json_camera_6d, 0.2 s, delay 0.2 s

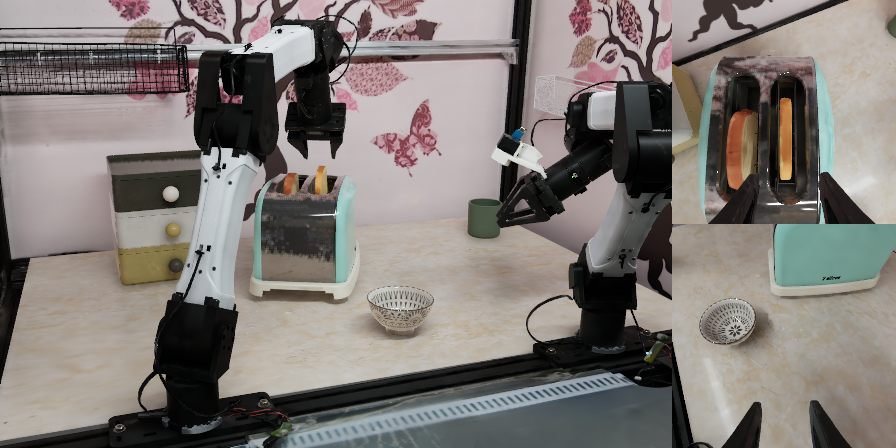R 278 -11 1172, -77 55 32, 20 -27 94, 37. L -30 -129 1271, 6 63 77, 100 3 -9, 44. Camera 488, 0 -96 -28
{"right": {"position": [0.278, -0.011, 1.172], "rotation": [-0.604, -0.791, -0.100, 0.200, -0.272, 0.941], "gripper": 0.037}, "left": {"position": [-0.030, -0.129, 1.271], "rotation": [0.080, -0.773, 0.629, 0.995, 0.027, -0.094], "gripper": 0.044}}

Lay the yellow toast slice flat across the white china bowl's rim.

{"right": {"position": [0.278, -0.011, 1.172], "rotation": [-0.604, -0.791, -0.100, 0.200, -0.272, 0.941], "gripper": 0.038}, "left": {"position": [-0.031, -0.127, 1.270], "rotation": [0.084, -0.766, 0.637, 0.995, 0.030, -0.094], "gripper": 0.043}}
